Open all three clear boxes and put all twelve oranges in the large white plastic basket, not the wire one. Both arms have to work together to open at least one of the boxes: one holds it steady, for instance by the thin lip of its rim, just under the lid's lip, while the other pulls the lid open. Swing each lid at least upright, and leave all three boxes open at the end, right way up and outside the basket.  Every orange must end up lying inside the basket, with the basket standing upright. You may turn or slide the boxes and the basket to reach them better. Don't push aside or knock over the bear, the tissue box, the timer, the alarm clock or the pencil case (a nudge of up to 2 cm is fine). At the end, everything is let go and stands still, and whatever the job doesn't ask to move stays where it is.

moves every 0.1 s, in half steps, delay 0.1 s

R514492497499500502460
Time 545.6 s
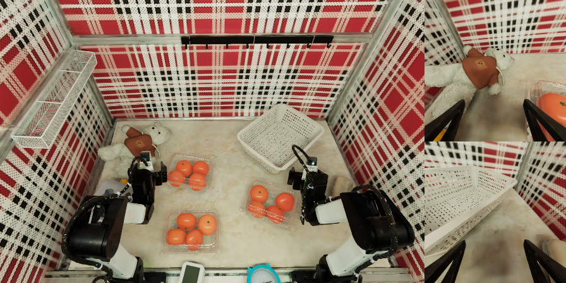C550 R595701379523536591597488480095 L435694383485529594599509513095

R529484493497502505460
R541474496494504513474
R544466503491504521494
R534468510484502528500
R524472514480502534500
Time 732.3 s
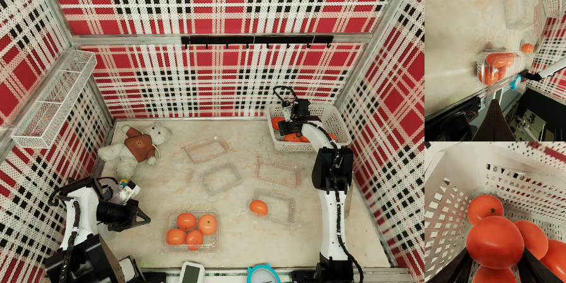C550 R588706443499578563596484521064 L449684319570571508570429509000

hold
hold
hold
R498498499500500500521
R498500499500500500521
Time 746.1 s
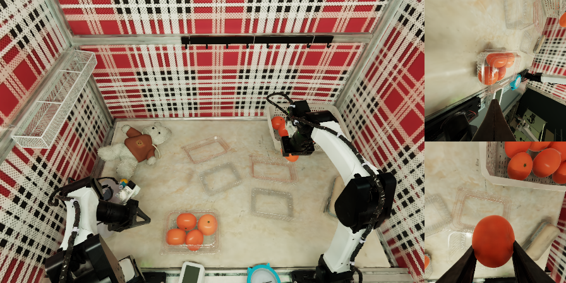C550 R574678382503597526600496505053 L449684319570571508570429509000

R537456594529510507490
R530462575524508507490
R531464576526508508490
R532466579527508506490
R539464593531510508490
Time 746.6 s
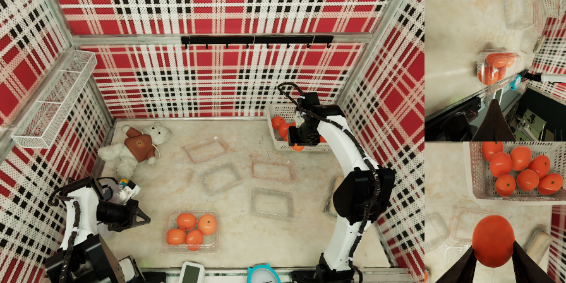C550 R582675394504594535600497497052 L449684319570571508570429509000

R529466579527506506490
R531472580526508508490
R531476583526508508490
R542476597529512510490
R533478577526510508490
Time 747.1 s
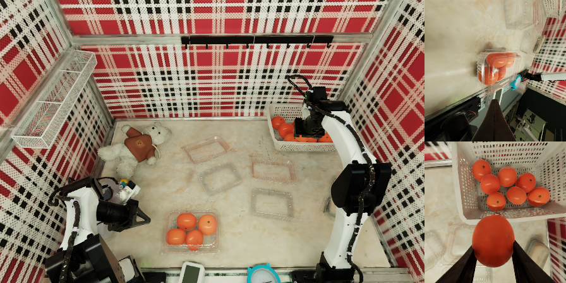C550 R590675405506591541599498490052 L449684319570571508570429509000

R533482577526510508490
R533484581528512509490
R539486597531514511490
R531484580527512510490
R535488578527514510490
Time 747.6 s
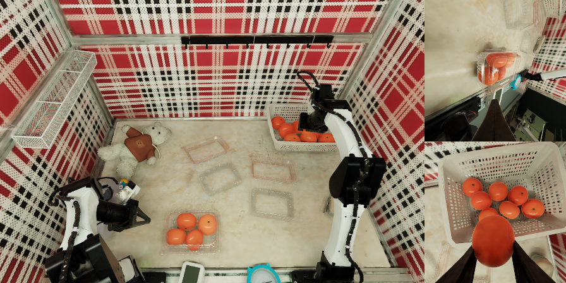C550 R598679416508588547598501482052 L449684319570571508570429509000

R535488581531514511490
R541490594534516513490
R532488579531512511490
R533496577529512510490
R531502576529512510490
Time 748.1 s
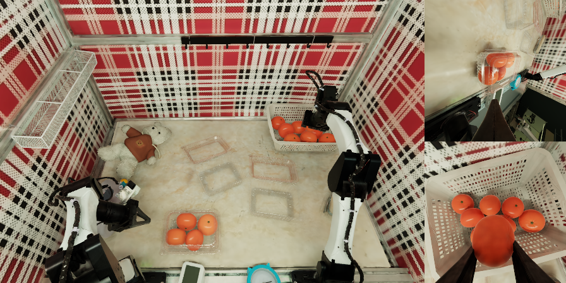C550 R607685426510584553596506472052 L449684319570571508570429509000

R534508582531512511490
R529502572527510510490
R524504559523508508490
R515496550522506507490
R511496545522504507490
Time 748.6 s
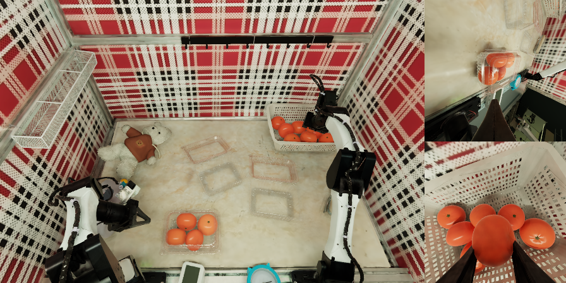C550 R612693434511582556594511466052 L449684319570571508570429509000

R510502543519504508490
R511506538516502505490
R508506532513502506490
R506504528511502505490
R503500524511500505490
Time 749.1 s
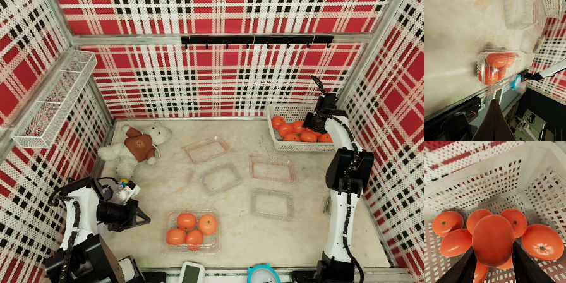C550 R614697436511581558593513465052 L449684319570571508570429509000

R503504524511500505490
R505506522511500505490
R504512519508500506490
R504510519507502504490
R505506518507502504490
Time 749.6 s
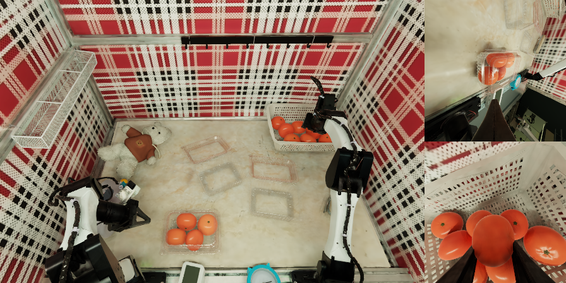C550 R614698437510580559593513465052 L449684319570571508570429509000

R505506518507502504490
R503504517507500504490
R503504517507500504490
R505504515507500504490
R506504513505502503490
R506504509
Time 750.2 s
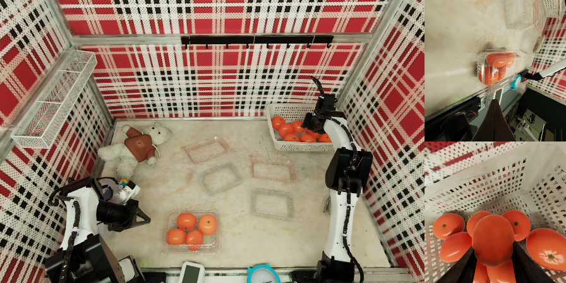C550 R613698439508579561593516466052 L449684319570571508570429509000

R506502502
R506502499
R505500496
R502502497
hold
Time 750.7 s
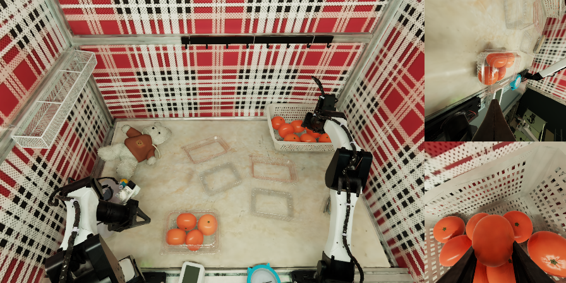C550 R614699440508578562592517466052 L449684319570571508570429509000

hold
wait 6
R499500497498500499523 L499516494
R499500497500500500523 L499532490500502500500
R498500499500500500516 L495558478
R497492505 L490576472
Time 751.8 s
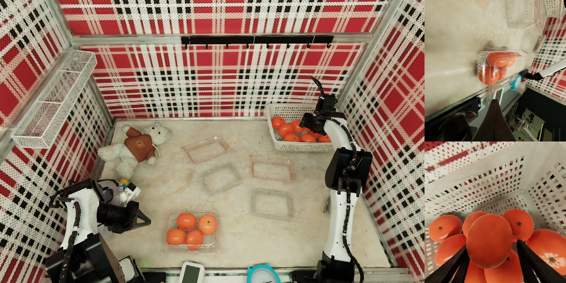C550 R614700438509580560592516465073 L449687317571570507569429511000

R497488508 L486574474504504505500
R497488508 L497576479506506506500
R497488508 L511576483507508507500
R496474499 L518564488506506506500
R496458492 L517548497507504507500
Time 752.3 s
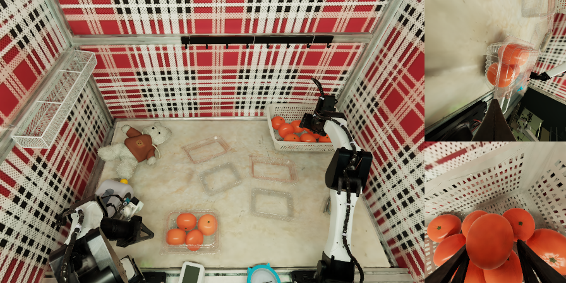C550 R614700438509580559592516465073 L451700311572569506568428512000

R491430489507498500500 L507526507507502507500
R486400486511496502500 L501514510506498506500
R486396488512496500500 L499506509
R472382477512494503500 L501504506
R458380465510492507500
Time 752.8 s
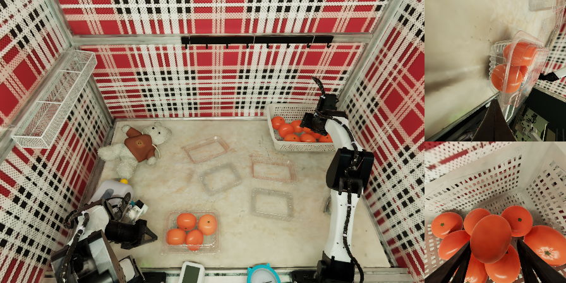C550 R614696436509580559592516465073 L452704311570571506571430509000

R445380452508490510500
R456402461506492509500
R442422454504490512460
R429444444499488516460
R416452428495486518460
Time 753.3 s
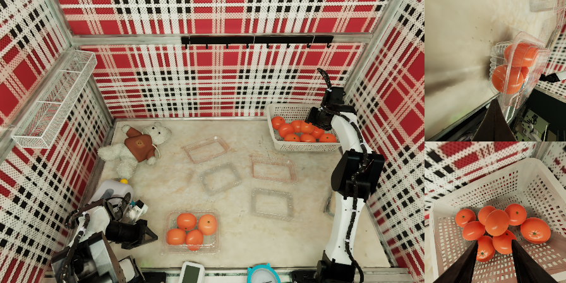C550 R609685428504580559592520466035 L452705311569572507571430509000

R430444447500486514476
R430440447502486516486
R429446441502488518500
R421458427498486521500
R432456443501488517500
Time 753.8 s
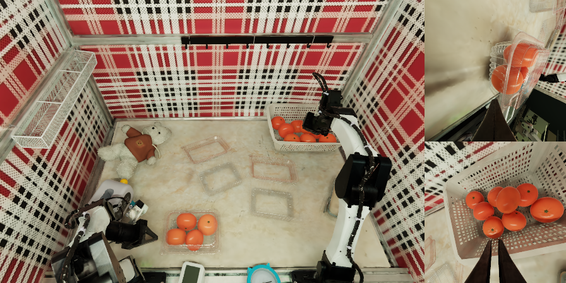C550 R598683417493584554591527470012 L452705311570571507571430509000

R430454447503488517500
R429458441502488518500
R421464427501486520500
R433458449505488518500
R432456450507488519500
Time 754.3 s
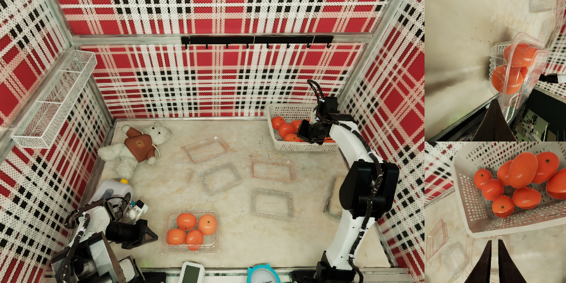C550 R588683405483585550590534473012 L452705311570571507571430509000

R429460448508488520500
R420468433506486523500
R432462450507488519500
R432458455510488521500
R429462451510488521500
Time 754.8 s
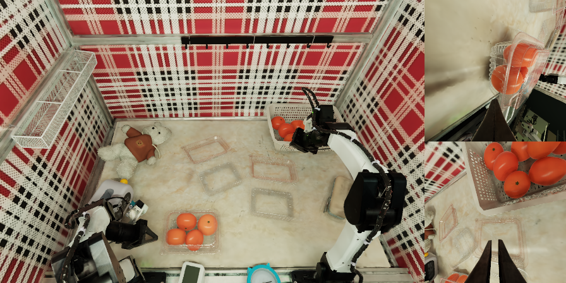C550 R579682396473584547588542476012 L452705311570571507571430509000

R420472433508486524500
R433468449508488520500
R433464453512488522500
R432466450512488522500
R422474437510486525500
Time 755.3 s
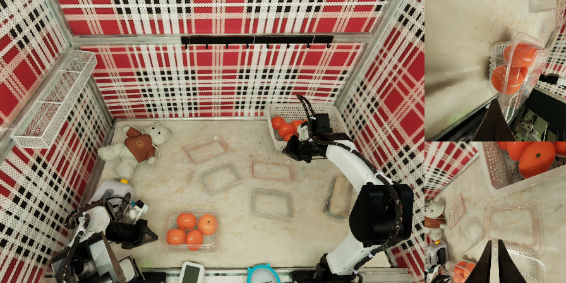C550 R567683384462581545583551479012 L452705311570571507571430509000

R434470452510486521500
R435468453512486522500
R435470450512486522500
R424476433510484525500
R438472449512486522500
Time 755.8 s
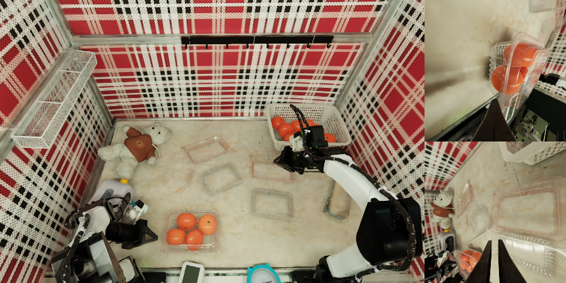C550 R557685373451576543579560484012 L452705311570571507571430509000

R439472450512486522500
R439474448512486525500
R427480433511482527500
R442476447512486522500
R442474450511484524500
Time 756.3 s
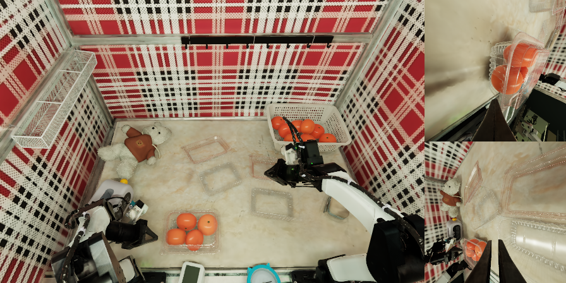C550 R547687361440570539573568489012 L452705311570571507571430509000

R442478447511484524500
R433486432508480527500
R444482446509484523500
R446480448509484523500
R444480446510482525500
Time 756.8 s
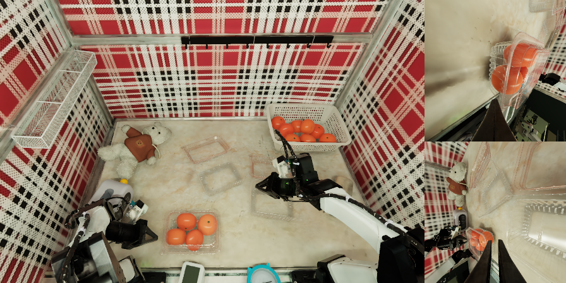C550 R539689352432564535567574493012 L452705311570571507571430509000

R436488429507478526500
R450484445506482523500
R451484446506482523500
R449486443505480525500
R444494425502476526500
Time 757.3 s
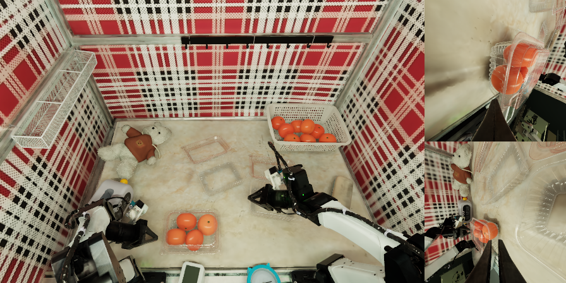C550 R530693339423557527559581498012 L452705311570571507571430509000

R455488441503480521500
R455486444503480521500
R455486441502478523500
R450498424499474523500
R461494439500480519500
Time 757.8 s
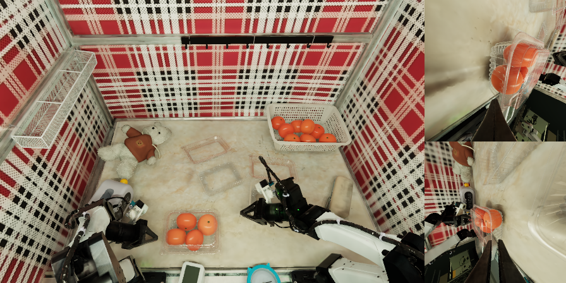C550 R522698326416552515553585500012 L452705311570571507571430509000

R462496441498480518500
R459498442498480518500
R459508435495478516500
R465504441495480516500
R467496456499484516500
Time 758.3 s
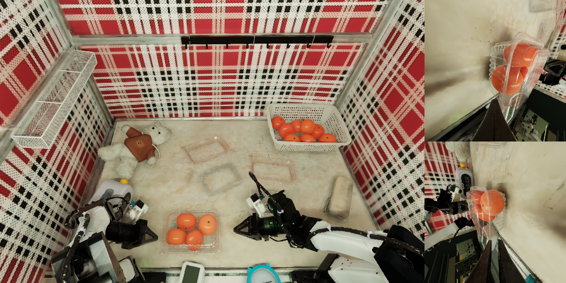C550 R516703315413549502549587499012 L452705311570571507571430509000

R467492466502486516500
R469492470503488514500
R474492473501490513500
R478490478504492512500
R481490482503492509500
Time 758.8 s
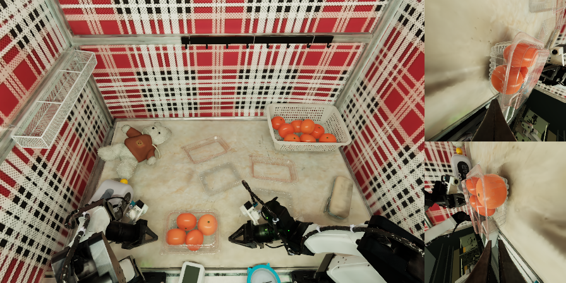C550 R512706310411546496546589499012 L452705311570571507571430509000

R483492486503494509500
R482494488504494508500
R482496488504496508500
R485492490506496509500
R488488492506496509500
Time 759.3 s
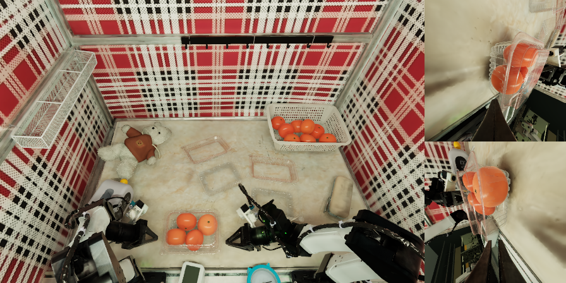C550 R510708308411545494545589499012 L452705311570571507571430509000

R492486494507496507500
R493486496506496506500
R494488494506496506500
R494488494506496506500
R494488494504496505500
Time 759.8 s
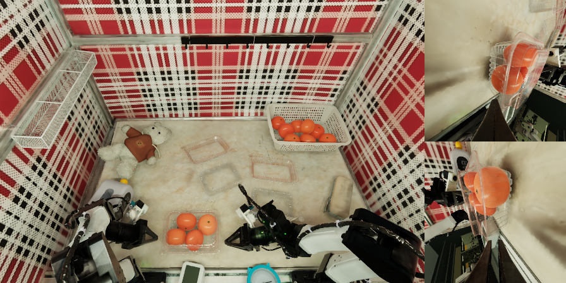C550 R509707308410544495544590500012 L452705311570571507571430509000

R496492495
R499494497
R499494497
R499494497
R499496497
R501496498
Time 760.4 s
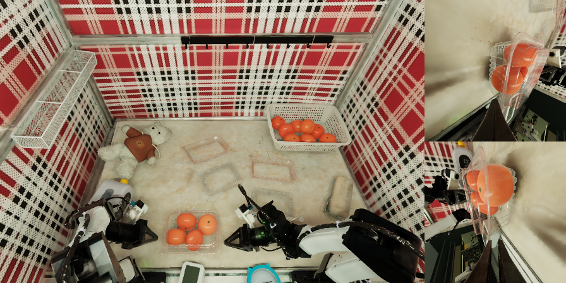C550 R509706307410543494543590501012 L452705311570571507571430509000

R500498500
hold
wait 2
R500496500 L500502500
R500490500 L500504500503502499500
R500490500
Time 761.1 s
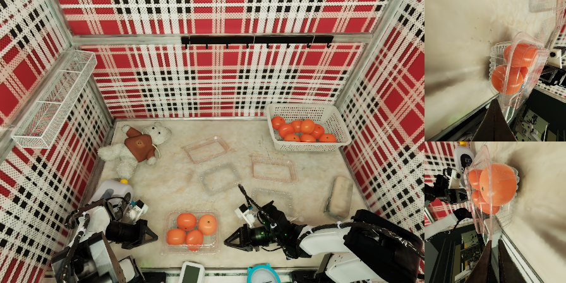C550 R509705307409542494542591502012 L452705311570571507571430509000

R497494501 L502504501
R494500501 L503502502
R494502501 L503502502
R493500503 L502502504
R493500503 L501502506
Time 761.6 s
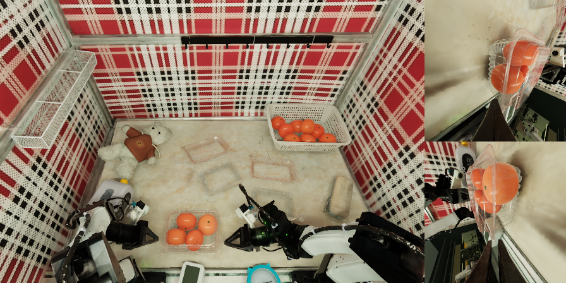C550 R509704307409542494542591503012 L453705311570571506571430508000

R493500503 L500500507
R493500503 L498500506
R494500506 L498500506
R497502505 L498500506
R499504504 L499500504
